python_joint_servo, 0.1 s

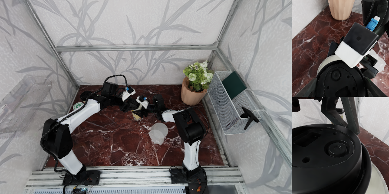R joints 23 112 59 31 -46 -17, 401 -1 141, 30 91 -27, 95 -32 0, 80. L joints -26 100 81 -25 32 26, 386 19 216, 31 -74 -59, -92 -40 2, 74. Camera -124 -66 894, 63 0 -77, -2 -100 -1
right.servo_j([0.398, 1.962, 1.021, 0.537, -0.807, -0.293])
right.gripper.move(0.080)
left.servo_j([-0.446, 1.743, 1.414, -0.444, 0.566, 0.457])
left.gripper.move(0.074)

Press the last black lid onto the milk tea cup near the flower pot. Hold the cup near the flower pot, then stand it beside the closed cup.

right.gripper.move(0.078)
left.servo_j([-0.465, 1.785, 1.453, -0.415, 0.530, 0.424])
left.gripper.move(0.073)
